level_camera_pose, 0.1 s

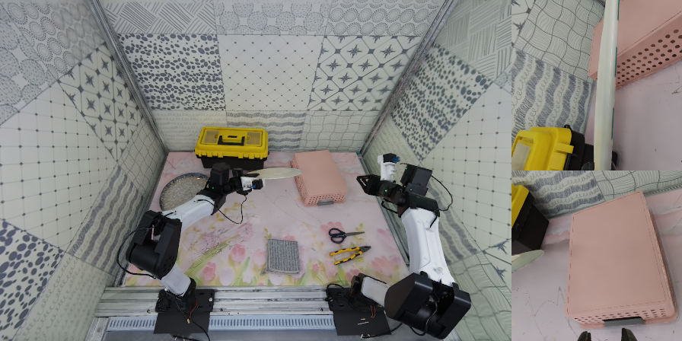R 400 619 468, -30 52 80, 92 37 10, 20. L 5 681 527, 76 28 59, 17 78 -60, 3. Camera 882, 0 77 63, 100 -1 0
R600655367470552580592537510020 L501670382576528559517578440003

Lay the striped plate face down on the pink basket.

L516654389584511552508594467000
